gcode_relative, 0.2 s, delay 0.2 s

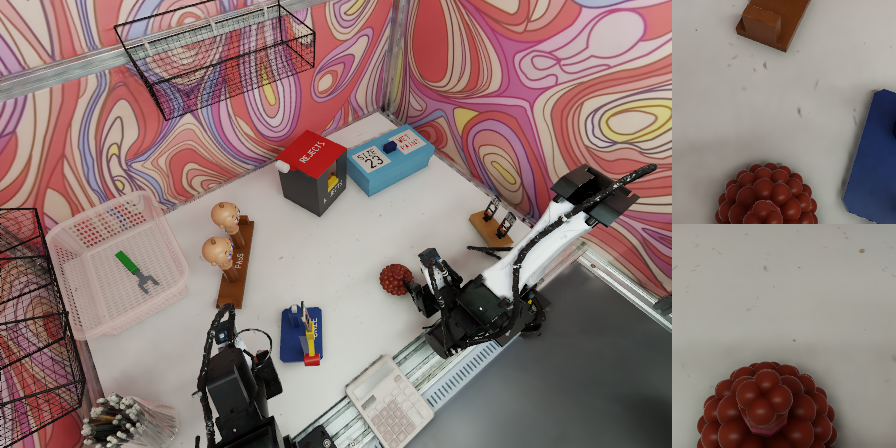R 144 -143 71, 86 -5 -50, -4 -100 3, 51. L 182 266 146, 68 -14 -72, -20 -98 1, 53. Camera -49 218 805, 48 -33 -81, -59 -81 -1

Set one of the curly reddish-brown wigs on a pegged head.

T1 G91 G1 X0.2 Y-0.1 Z-0.5 A-0.4 B0.1 C0.2 S50.7
T2 G91 G1 X-1.6 Y2.4 Z-9.0 A0.3 B0.7 C0.7 S52.5
